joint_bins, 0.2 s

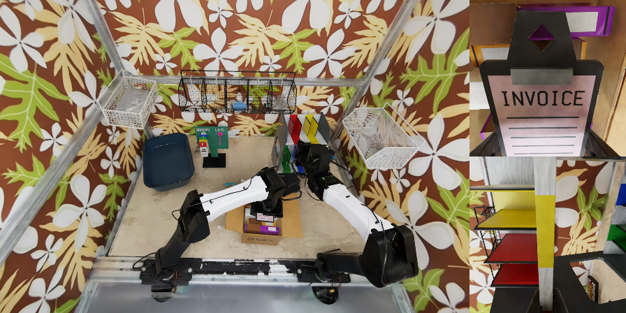R joints 14 76 52 12 12 93, 435 -229 283, 98 4 -21, -21 -1 -98, 8. L joints -65 122 121 -86 1 -61, 174 -77 151, 0 -4 -100, -9 -100 4, 69. Camera -130 44 880, 63 0 -77, 1 -100 1

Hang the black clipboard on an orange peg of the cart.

128 128 128 128 128 128 9 143 115 107 159 144 152 177
